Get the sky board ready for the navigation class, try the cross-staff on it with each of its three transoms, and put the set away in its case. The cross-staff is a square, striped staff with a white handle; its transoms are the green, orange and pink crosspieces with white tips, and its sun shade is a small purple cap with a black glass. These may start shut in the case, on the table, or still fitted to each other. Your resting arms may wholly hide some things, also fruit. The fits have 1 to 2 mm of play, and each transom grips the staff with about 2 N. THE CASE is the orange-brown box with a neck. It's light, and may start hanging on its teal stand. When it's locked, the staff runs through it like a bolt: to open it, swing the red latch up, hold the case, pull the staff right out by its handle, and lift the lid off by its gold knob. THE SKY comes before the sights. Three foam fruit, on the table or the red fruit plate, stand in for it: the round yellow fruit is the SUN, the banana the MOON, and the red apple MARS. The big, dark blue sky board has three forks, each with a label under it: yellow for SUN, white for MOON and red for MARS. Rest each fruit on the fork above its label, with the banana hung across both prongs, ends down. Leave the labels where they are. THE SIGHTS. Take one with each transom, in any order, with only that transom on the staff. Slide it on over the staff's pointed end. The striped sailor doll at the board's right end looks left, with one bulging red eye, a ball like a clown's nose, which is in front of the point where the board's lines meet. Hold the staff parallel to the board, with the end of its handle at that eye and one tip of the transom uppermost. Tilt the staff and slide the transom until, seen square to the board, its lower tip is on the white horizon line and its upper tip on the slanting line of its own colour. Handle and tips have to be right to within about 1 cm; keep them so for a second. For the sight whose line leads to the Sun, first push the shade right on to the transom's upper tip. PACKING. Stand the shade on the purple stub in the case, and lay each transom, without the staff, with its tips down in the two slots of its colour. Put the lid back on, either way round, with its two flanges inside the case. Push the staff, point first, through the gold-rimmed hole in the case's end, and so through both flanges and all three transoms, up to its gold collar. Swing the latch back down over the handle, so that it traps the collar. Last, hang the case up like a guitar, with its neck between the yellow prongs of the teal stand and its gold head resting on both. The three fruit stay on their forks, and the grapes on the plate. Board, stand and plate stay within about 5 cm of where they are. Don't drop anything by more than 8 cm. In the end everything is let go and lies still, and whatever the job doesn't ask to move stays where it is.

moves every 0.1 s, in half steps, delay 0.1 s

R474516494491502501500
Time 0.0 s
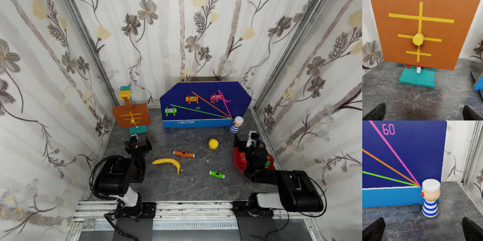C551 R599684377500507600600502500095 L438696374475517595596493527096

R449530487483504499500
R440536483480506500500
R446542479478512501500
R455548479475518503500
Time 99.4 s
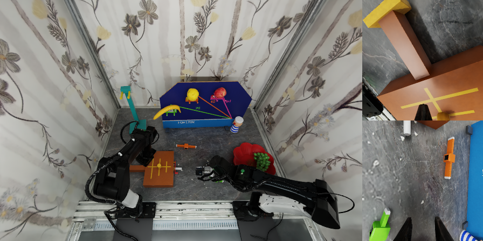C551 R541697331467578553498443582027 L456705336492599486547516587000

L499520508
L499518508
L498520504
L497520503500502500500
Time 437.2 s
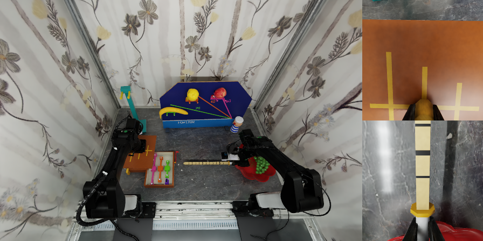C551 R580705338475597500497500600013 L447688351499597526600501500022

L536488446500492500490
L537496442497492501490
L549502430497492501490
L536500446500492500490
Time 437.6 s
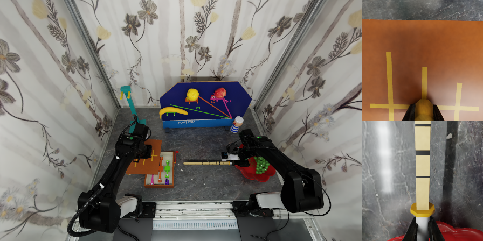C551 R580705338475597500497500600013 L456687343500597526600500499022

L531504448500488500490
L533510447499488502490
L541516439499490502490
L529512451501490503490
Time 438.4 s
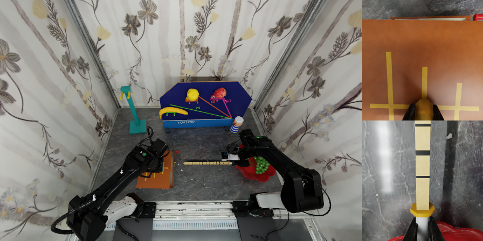C551 R580705338475597500497500600013 L470692327500597524600500499022

L506508485504490502490
L505506489504492502490
L503504493504492500490
L503506493504494502490
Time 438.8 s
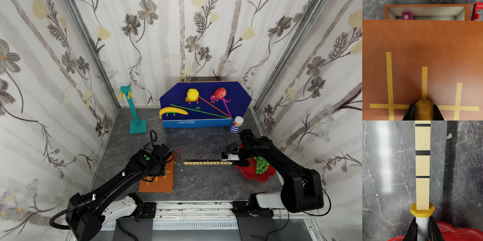C551 R580705338475597500497500600013 L473694324499597524600501501022

L503506493504496502490
L503504493506496502490
L502502496506496502490
L496500498504496502490
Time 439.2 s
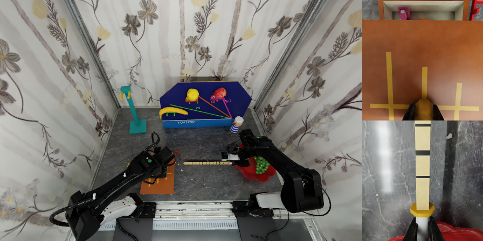C551 R580705338475597500497499600013 L474695322499597524600501501022

L492498503504496502490
L492498503
L492498503
L492498503
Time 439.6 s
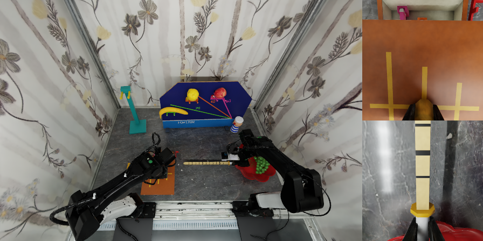C551 R580705338475597500497499600013 L475695322499597524600501502022

L492500503
L495500502
hold
hold
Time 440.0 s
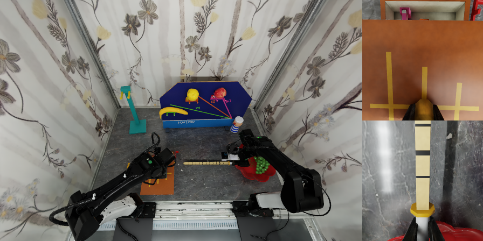C551 R580705338475597500497499600013 L474695322498597525600502502022

hold
hold
L497502529
L496506550
L496506555501502498490
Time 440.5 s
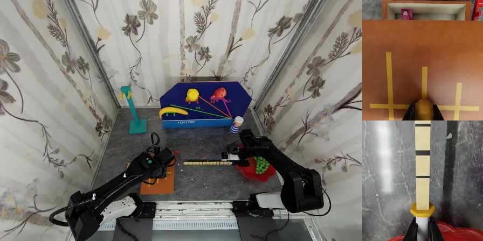C551 R580705338475597500497499600013 L473695323497597526600502505022

L506504552502508496490
L514498549503512493490
L515498547501510492490
L516496544501510492490
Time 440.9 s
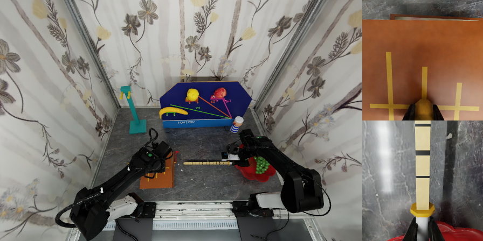C551 R580705338475597500497499600013 L470698331495597525600504507022

L519492538501510492490
L519494527501510492490
L517500520501508492490
L515504515501508492490
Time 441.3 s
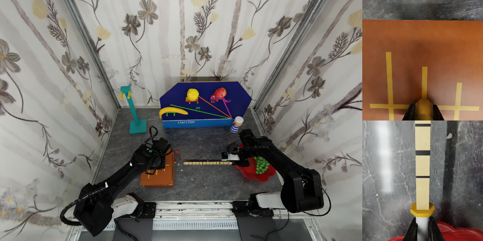C551 R580705338475597500497499600013 L470699334496597525600503505022

L514510512500506494490
L511514509500506496490
L509514504497506497490
L508510501497506497490
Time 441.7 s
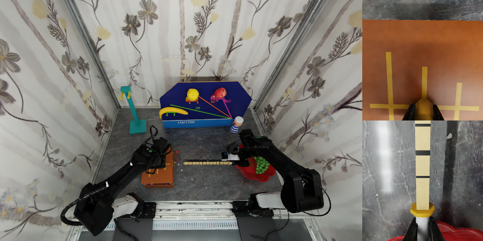C551 R580705338475597500497499600013 L471700336498596527600501505022

L507506503497506497490
L508506501497504497490
L508506501497504497490
L508506501497504497490
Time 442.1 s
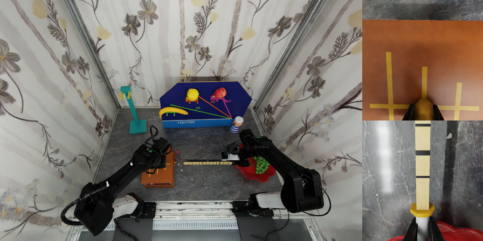C551 R580705338475597500497499600013 L471700336498596528600501504022

L506506500496504498490
L504504500
hold
hold
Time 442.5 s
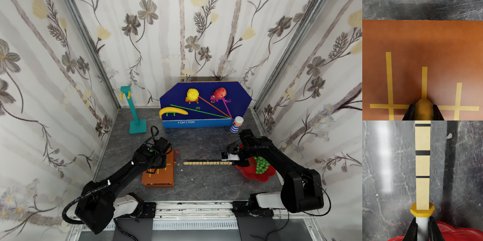C551 R580705338475597500497499600013 L472701336499597526600500503022

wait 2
L503490499
L503482497501500498490
L503488499
L503494499
L504498502
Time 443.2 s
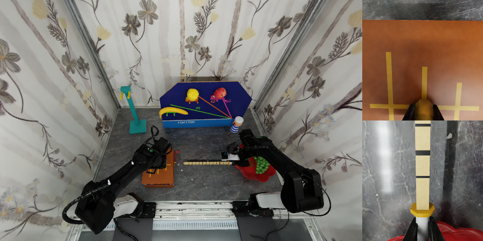C551 R580705338475597500497499600013 L472701336499597525600500502022

L504500502
hold
hold
hold
